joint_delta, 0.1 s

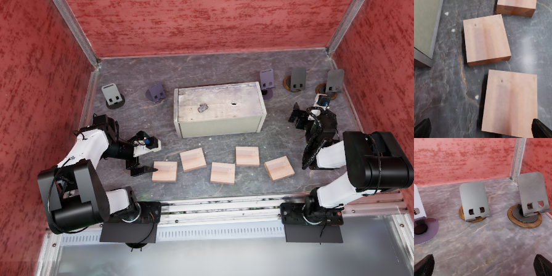R joints 0 90 13 63 8 4, 368 -335 110, 96 -16 -23, -17 -99 -1, 95. L joints 17 72 34 -57 43 102, 181 237 79, 14 -67 -73, -99 -13 -7, 95. Camera -138 35 845, 46 2 -89, 1 -100 -1

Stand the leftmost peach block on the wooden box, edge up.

L483511501434483564500
